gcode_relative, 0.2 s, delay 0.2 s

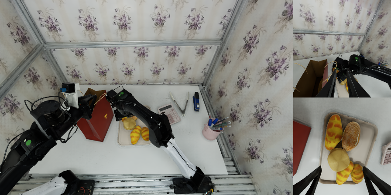R 370 38 109, 27 -8 -96, 23 -96 15, 95. L 262 152 415, 90 -41 -14, -39 -91 16, 21. Camera -136 -67 862, 66 -1 -75, -2 -100 0

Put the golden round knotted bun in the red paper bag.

T1 G91 G1 X-4.3 Y2.7 Z-30.4 A0.1 B4.7 C0.2 S95.4
T2 G91 G1 X0.0 Y0.0 Z0.0 A0.0 B0.0 C0.0 S20.3
